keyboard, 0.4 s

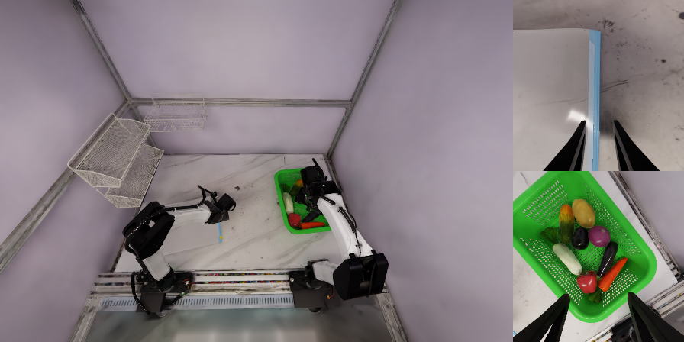R 251 713 394, 21 92 33, 85 -1 -53, 77. L -180 890 417, -13 90 42, 96 1 27, 33. Camera 911, 1 78 63, 100 -2 0

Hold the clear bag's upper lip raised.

R> a1 L> f1 x1
